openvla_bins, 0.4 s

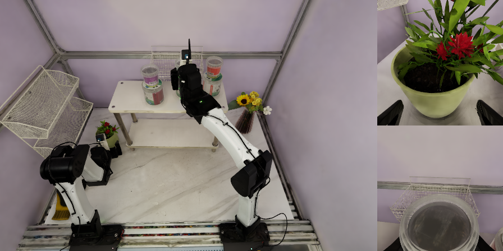R -20 -222 725, -12 -72 69, 99 -8 8, 58. L -433 102 985, -23 -52 82, 97 -17 16, 91. Camera 885, 1 -64 -77

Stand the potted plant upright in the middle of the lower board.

128 128 128 128 128 128 155 125 125 133 128 128 128 254
